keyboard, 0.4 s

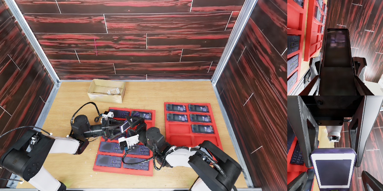R -77 717 401, -71 14 69, 1 -98 21, 88. L -114 715 385, 99 4 16, 1 -98 21, 53. Camera 879, -1 77 63, 100 1 0

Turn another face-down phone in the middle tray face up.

R> f1 x3 L> f1 w1 x41
